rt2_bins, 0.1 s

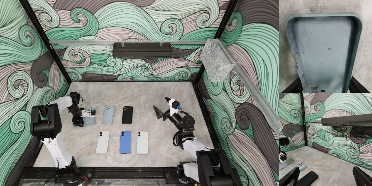R 323 -183 256, 76 62 18, 63 -78 1, 92. L 338 352 15, -3 -1 -100, -97 -23 3, 74. Camera -133 -63 885, 65 0 -76, 0 -100 0

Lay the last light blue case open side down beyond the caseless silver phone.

0 115 150 128 128 128 147 0 128 125 137 125 127 135 86
